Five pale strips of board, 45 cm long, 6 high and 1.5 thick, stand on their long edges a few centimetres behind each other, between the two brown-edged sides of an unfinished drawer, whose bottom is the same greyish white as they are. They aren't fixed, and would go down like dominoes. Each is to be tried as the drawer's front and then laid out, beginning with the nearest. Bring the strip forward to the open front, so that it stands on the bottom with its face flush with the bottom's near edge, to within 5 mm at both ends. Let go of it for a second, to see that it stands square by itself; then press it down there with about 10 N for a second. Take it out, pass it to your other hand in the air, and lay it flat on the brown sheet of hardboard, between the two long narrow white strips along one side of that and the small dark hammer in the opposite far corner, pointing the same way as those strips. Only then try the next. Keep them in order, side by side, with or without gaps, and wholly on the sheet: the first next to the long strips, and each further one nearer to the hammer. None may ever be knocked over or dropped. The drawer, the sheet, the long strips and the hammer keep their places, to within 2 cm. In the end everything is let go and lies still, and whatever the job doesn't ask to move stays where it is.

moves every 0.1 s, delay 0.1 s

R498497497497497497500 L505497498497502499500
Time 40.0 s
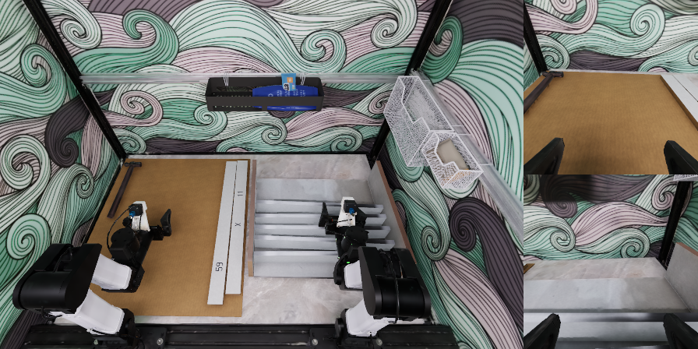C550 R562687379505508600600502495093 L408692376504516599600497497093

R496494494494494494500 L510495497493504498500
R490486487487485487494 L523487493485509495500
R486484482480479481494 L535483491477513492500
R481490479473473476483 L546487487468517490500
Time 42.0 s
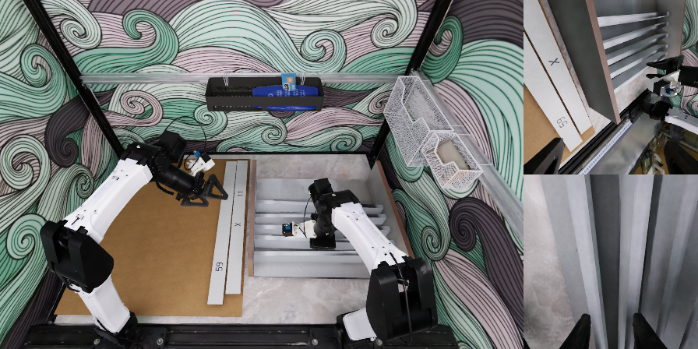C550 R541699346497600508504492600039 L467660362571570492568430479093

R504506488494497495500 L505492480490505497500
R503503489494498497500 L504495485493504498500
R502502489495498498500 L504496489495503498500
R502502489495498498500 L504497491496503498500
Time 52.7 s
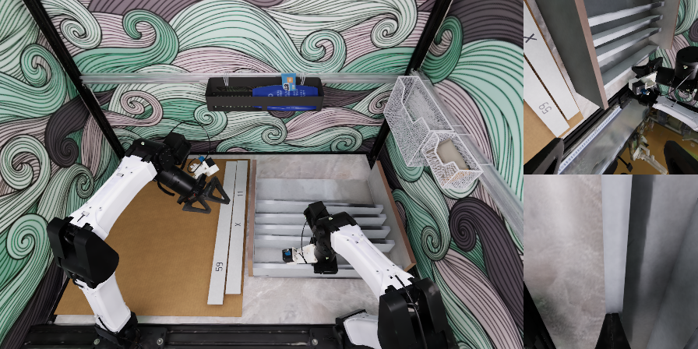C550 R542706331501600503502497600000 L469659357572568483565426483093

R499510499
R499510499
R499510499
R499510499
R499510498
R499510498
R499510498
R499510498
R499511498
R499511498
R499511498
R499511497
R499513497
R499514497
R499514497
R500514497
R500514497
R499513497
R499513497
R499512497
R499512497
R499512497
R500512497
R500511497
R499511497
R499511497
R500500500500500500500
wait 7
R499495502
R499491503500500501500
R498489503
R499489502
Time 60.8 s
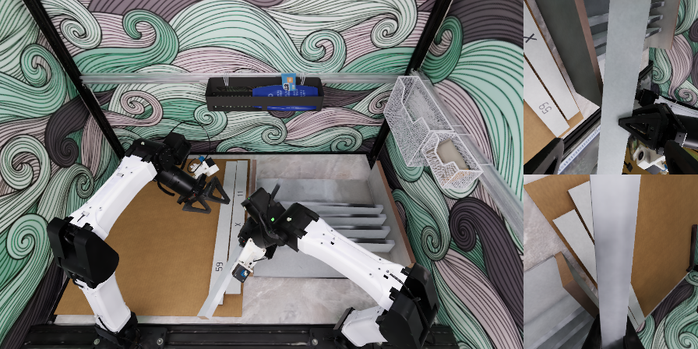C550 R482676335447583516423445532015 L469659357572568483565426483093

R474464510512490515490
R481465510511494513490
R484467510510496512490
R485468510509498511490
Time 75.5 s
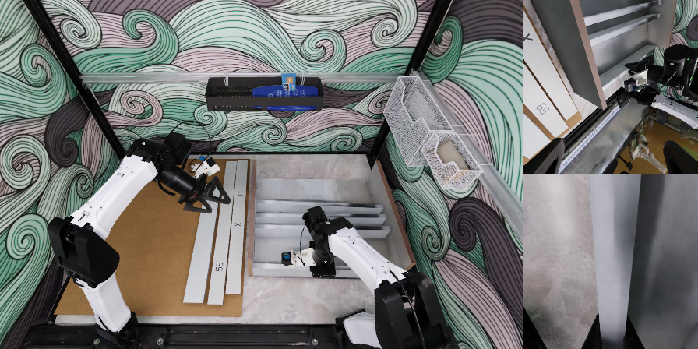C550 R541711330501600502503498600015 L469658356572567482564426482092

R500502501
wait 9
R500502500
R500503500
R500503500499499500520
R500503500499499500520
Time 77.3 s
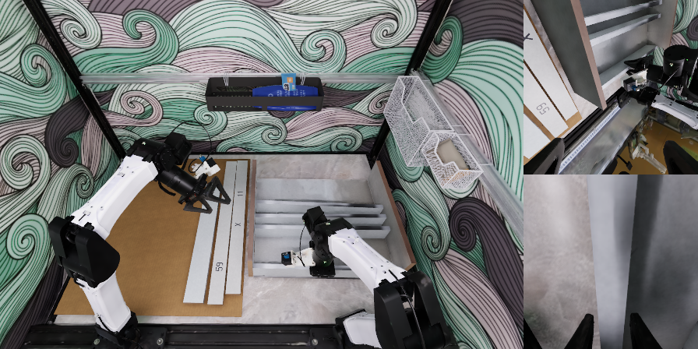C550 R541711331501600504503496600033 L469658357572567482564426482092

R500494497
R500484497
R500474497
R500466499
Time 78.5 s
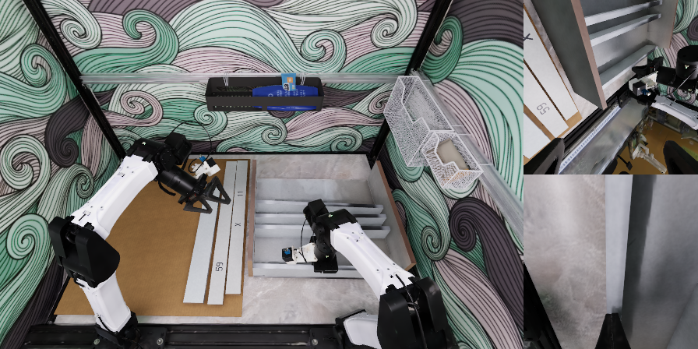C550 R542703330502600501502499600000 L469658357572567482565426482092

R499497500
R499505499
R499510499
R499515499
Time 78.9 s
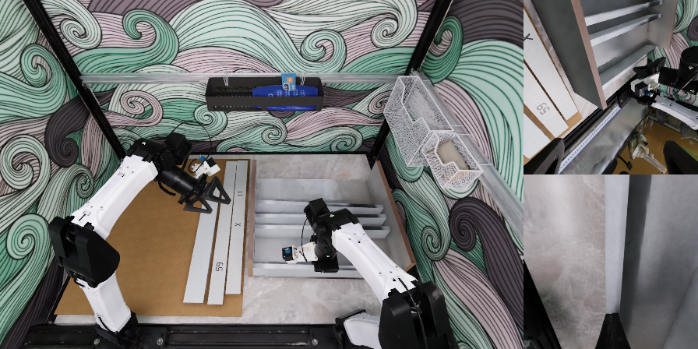C550 R541702331501600503502497600000 L469658357572567482565426482092

R500517499
R500518499
R499517500
R499515500
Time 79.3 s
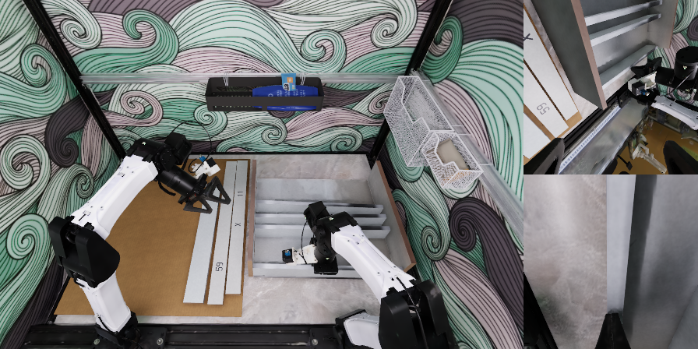C550 R542705330501600503502497600000 L469658357572567482565426482092

R499512500
R499510500
R499510499
R499510499
R499510499
R500510499
R500510500
R500510500
R499510499
R499511499
R499511499
R499511499
R499511499
R499515500
R500516500
R500517500
R500517498
R499517498
R500517498
R500517498
R500517498
R499516498
R500516498
R500516498
R500516498
R500516498
R500516498
R500500500500500500500
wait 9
R499496502
R498490504500501500500
R498489504
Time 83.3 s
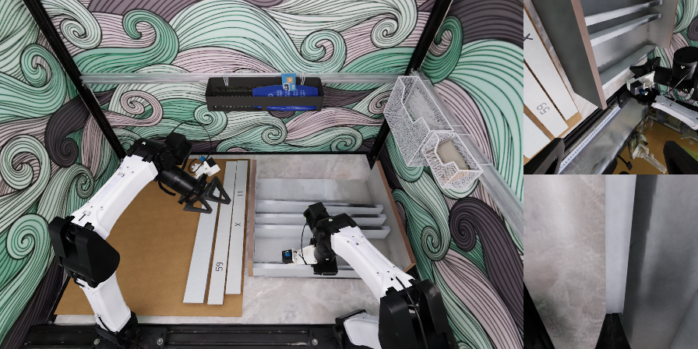C550 R541705331500600504502496600000 L469658357572567482565426482092

R500491501
R502497495496502499536
R502500494496502499536
R502500495496502499523
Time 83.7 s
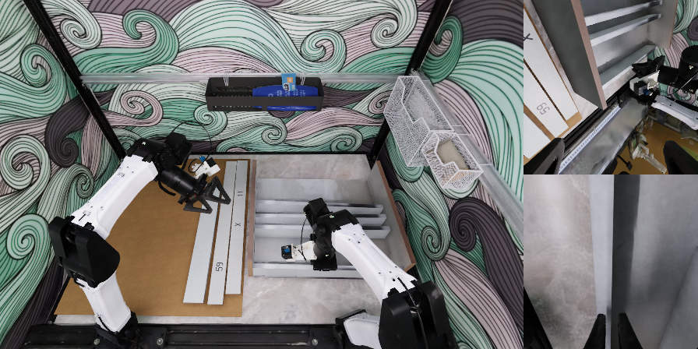C550 R541702333500600506502494600035 L469658357572567482565426482092

R501501496497502499500
R501501496497501499500
R501501496497501499500
R501508497497501500500
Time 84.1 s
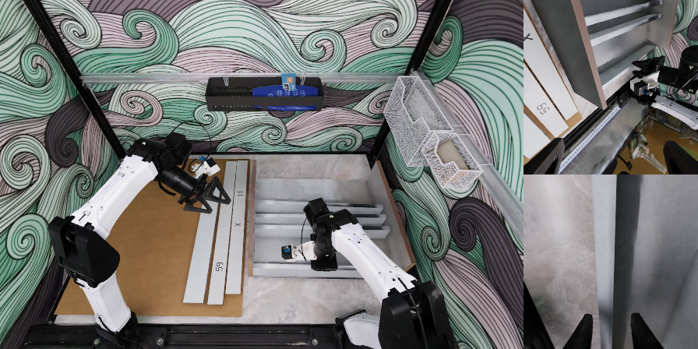C550 R541702332500600505502495600035 L469658357572567482565426482092

R501515498
R500524498
R501532498
R500530499
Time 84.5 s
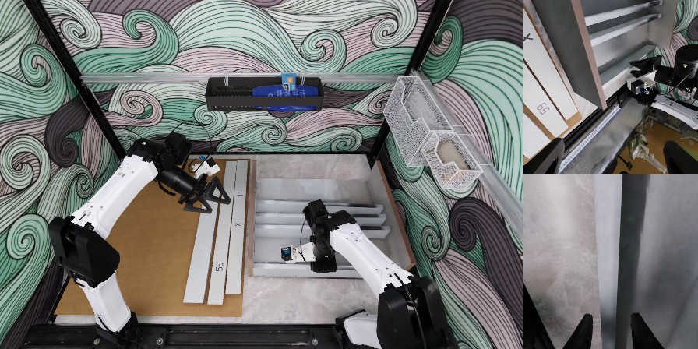C550 R541707331501600502502498600035 L469658357572567482565426482092

R499524502
R499514504
R499509502
R500507500501501500465
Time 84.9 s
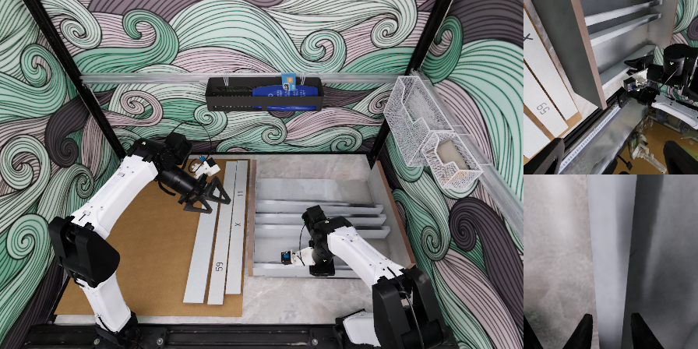C550 R541711332500600503502497600035 L469658357572567482565426482092

R501507498500501500465
R501507498500500500485
R501506499500500500486
R501506499500500500486
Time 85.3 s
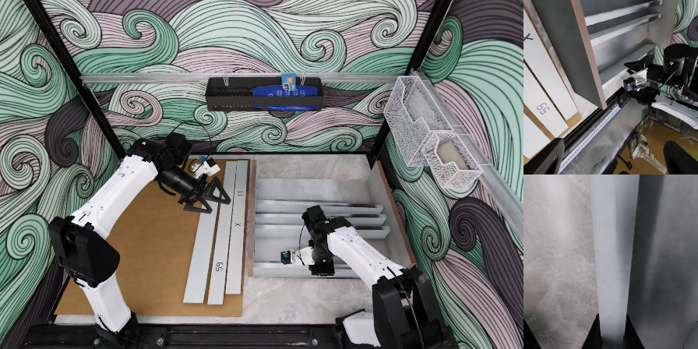C550 R541711332500600503503497600015 L469658357572567482565426482092

R501506498500500500486
R501501497
R501496496
R501483489
R501470481
R502446477504500499490
R501427478509500499490
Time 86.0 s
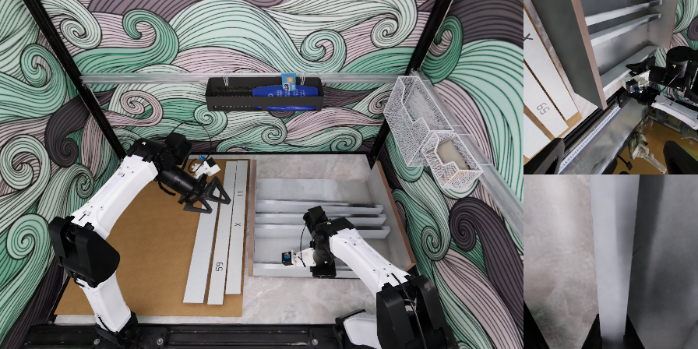C550 R541706328500600503503497600015 L469658357572567482565426482092

R501413484517500499490
R504408486522501499490
R500408491530500500490
R498408497536499499490
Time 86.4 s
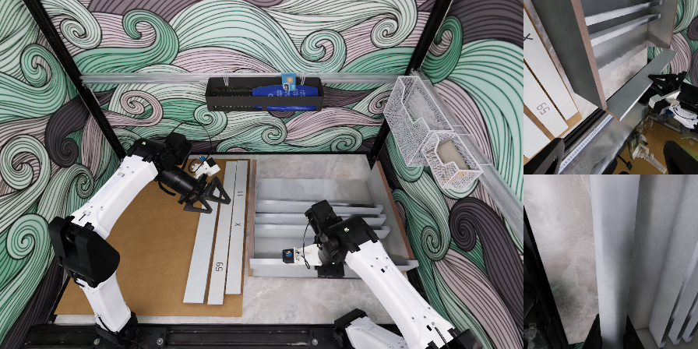C550 R538678325497596526501474597015 L469658357572567482565426482092

R478433504532487500490
R459455511526477500490
R440475520521468502490
R426480527519461504490
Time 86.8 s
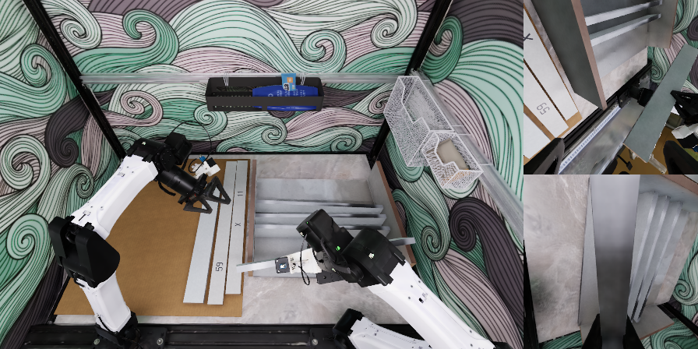C550 R528665323488589544478455586015 L469658357572567482565426482092

R417479531519456509490
R411479530518452511490
R408480529517448514490
R405483528516446515490
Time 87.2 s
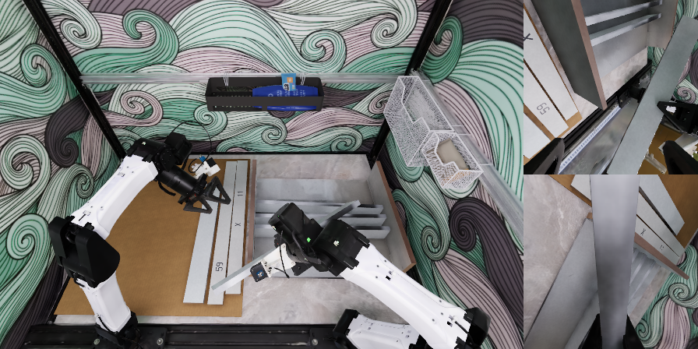C550 R506667330468587539445450567015 L469658357572567482565426482092

R410486528515449517490
R416486527515452519490
R433479522515462519490
R447473517515471519490
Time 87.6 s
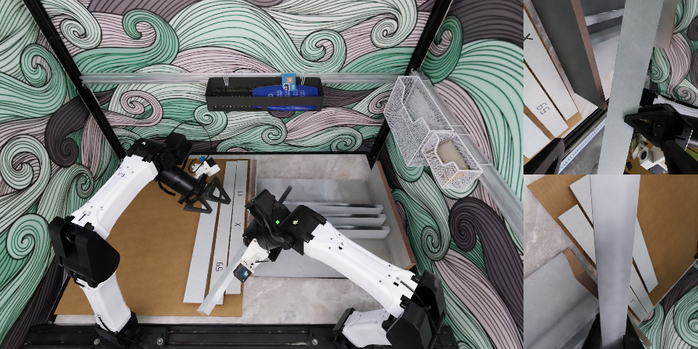C550 R484676335450584519425447539015 L469658357572567482565426482093

R464466512514481517490
R474464511512488515490
R481465511511493512490
R483468511510496511490
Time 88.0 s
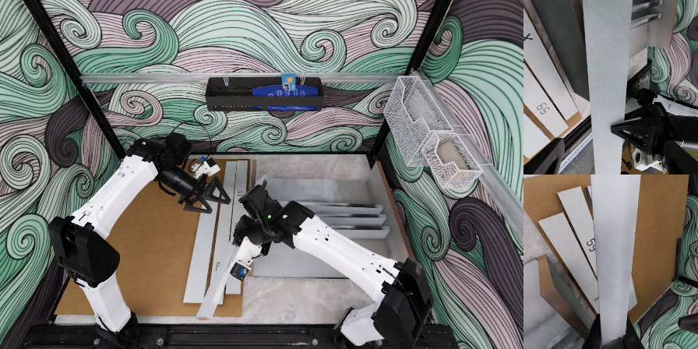C550 R479675336442581514424441527015 L469658357572567482565426482093

R485471510509497510490
R485472510509497510490
R487474509508498509490
R490480507506499507490
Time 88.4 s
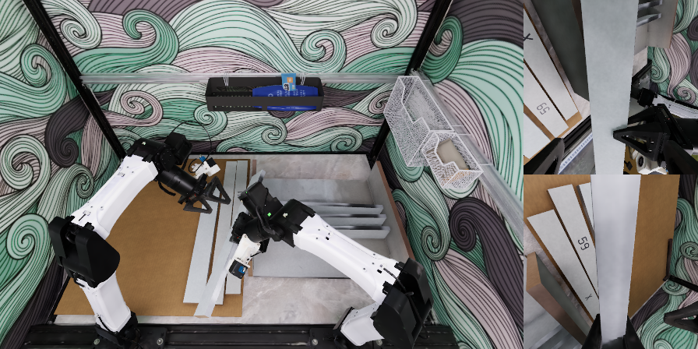C550 R476670338438577517426436522015 L469658357572567482565426482093

R495488504504499504490
R498494501
R500497500
R501498499
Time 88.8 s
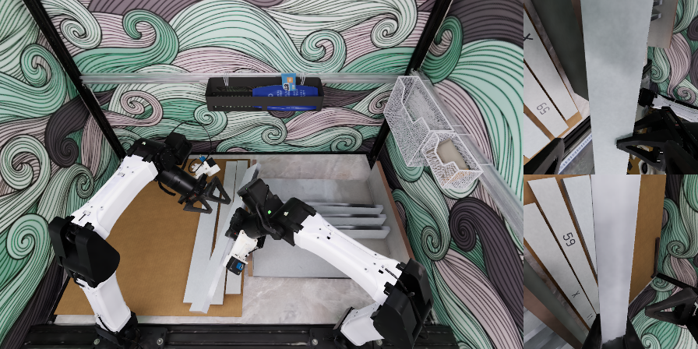C550 R475668339435574518428433519015 L469658357572567482565426482093

R501498499
R501498499
R501498499
hold
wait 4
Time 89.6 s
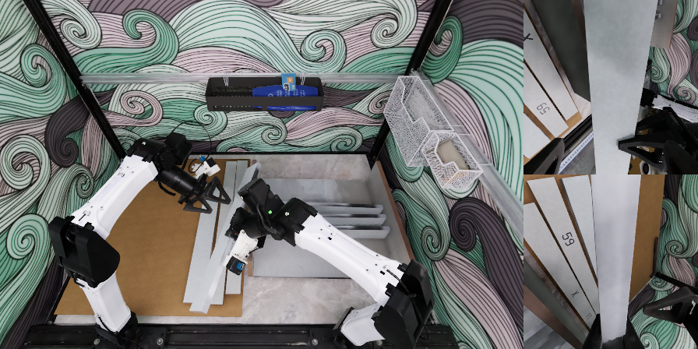C550 R475667339435574519429432519015 L469658357572567482565426482093

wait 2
L506506498
L513512497
L521522495
L529526491
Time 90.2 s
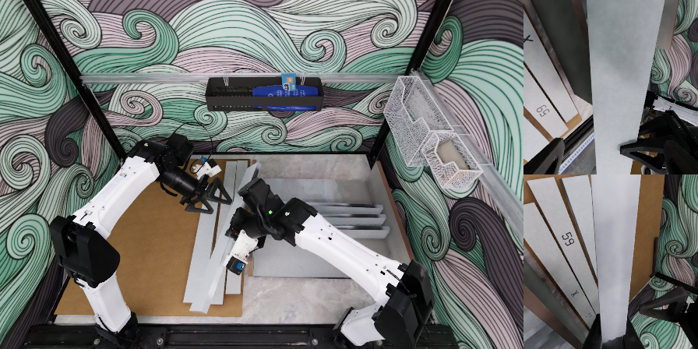C550 R475667339435574519429432519015 L472662356572567481565426484093

L526520493502500499493
L520510497504499498493
L510499501505498498500
L504494501504498498500
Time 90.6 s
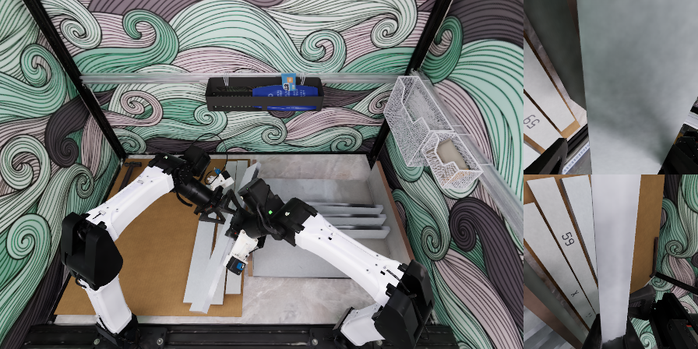C550 R475667339435574519429432519015 L479670355571567479565426484086

L501492498503499498500
L500492496
L500493495
L500493494
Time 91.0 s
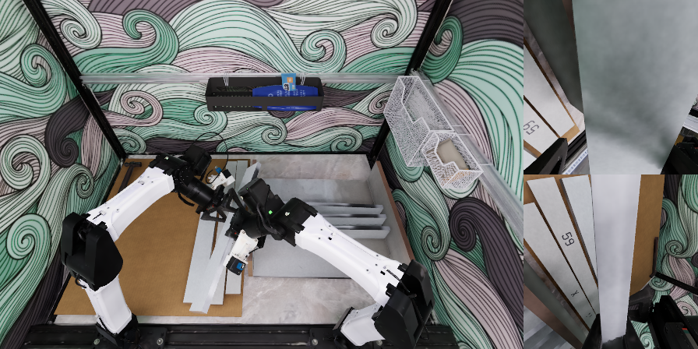C550 R475667339435574519429432519015 L479670356572567481565426484086

L500494495502500499460
L500496497501500500460
L500500499500500501478
R501502501 L498505500500500502485
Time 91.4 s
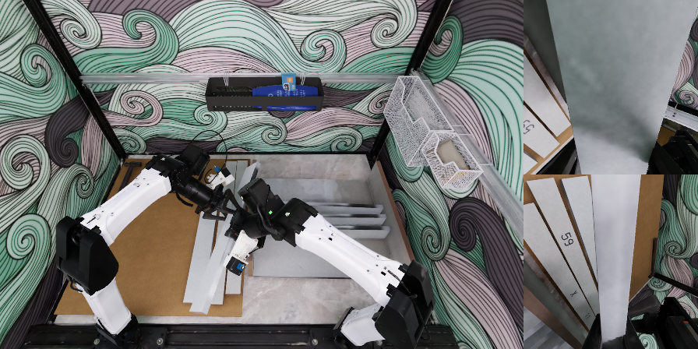C550 R475667338435573519429432518015 L480667354573565482563424482061

R501503501 L498505500500500502485
R501503501 L498505500500500502485
R501502501499501500524 L498504500
R501502501499501500524 L499504500
R501503501499501500520 L499503500
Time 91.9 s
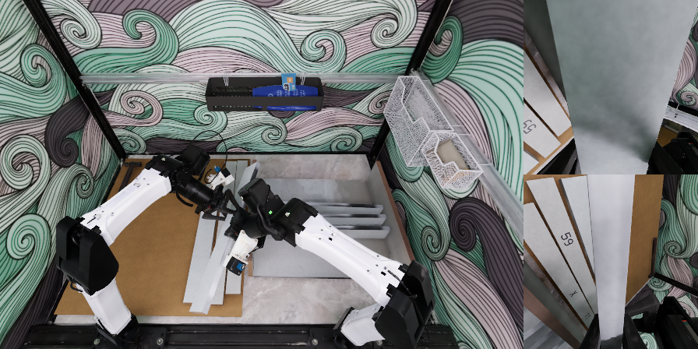C550 R474666339434572520430431517036 L478669355571569483567428482061

R502506499498501498500 L503495499499501497490
R503507498497501498500 L505493499499501495490
R503507497497501498500 L505492499499501495490
R503507497497500498500 L505493499499501495490
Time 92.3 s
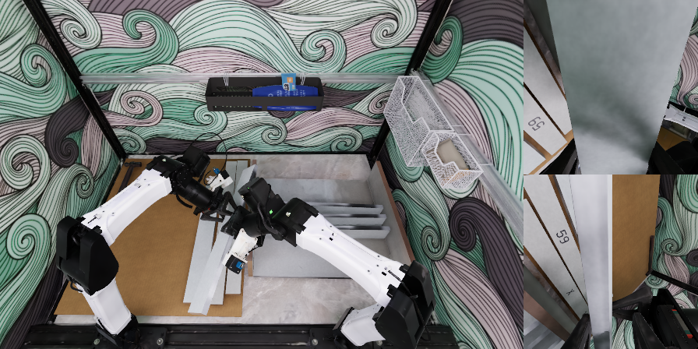C550 R474665339433572520430430518037 L478670355570570483567428482061

R509499495498500498500 L505493499499501496490
R516491493498500498500 L504494500499501497490
R533484496495506496500 L496500507501499501490
R547477500493511495500 L488505513502498505490
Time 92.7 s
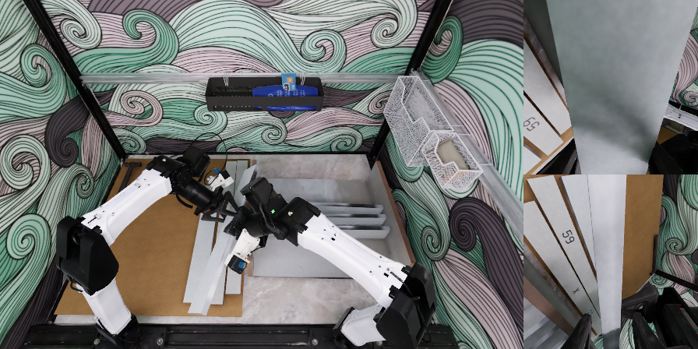C550 R478664339436574521429433522037 L479669354572568482565426482061

R558492510488521492500 L469516527503495514490
R563513516481530488500 L452528538504493523490
R564532520476536484500 L436539545505490531490
R564539523474539483500 L427547543505490536490
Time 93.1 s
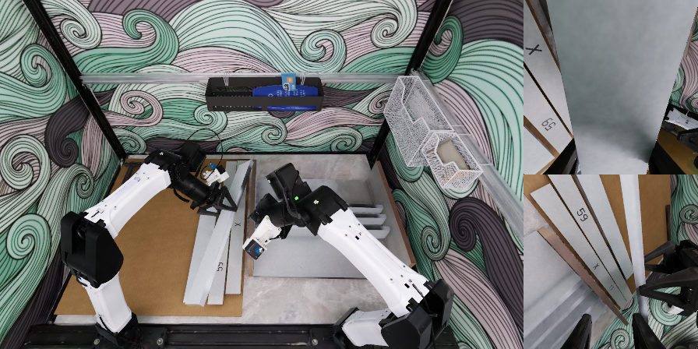C550 R498662346448581528435441549037 L470673364564576489574435484061

R564542525474540483500 L422553532504490539490
R565545525474541483500 L420555526504490541490
R564547524475541483500 L418558519504490542490
R563549524475541483500 L416563514503490543490
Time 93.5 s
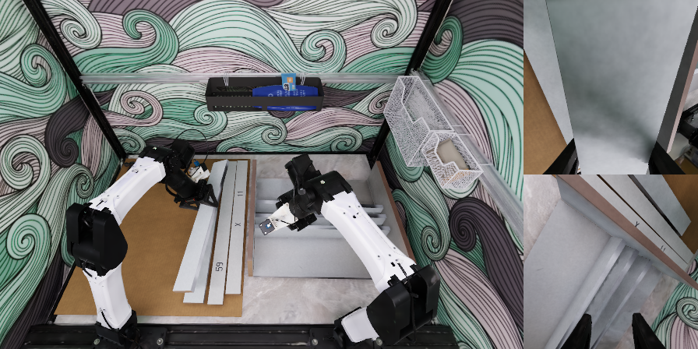C550 R518674357474593524458466584037 L451686374538592498592462491061

R560552522477539484500 L424567511502491538490
R558555521478537485500 L433566511503492534490
R543552513483528488500 L452558510503494525490
R530547508487520491500 L466550509503496518490
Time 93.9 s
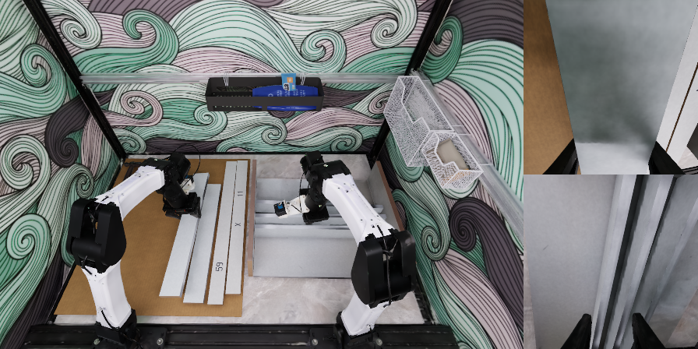C550 R537691365495599509492490599037 L434706375512599498599488497061

R516534502492511494500 L477535508503497513490
R509528498494506496500 L481525506503498511490
R504521495495503498500 L482515503502498510490
R503516494495501498500 L482510500501497509490
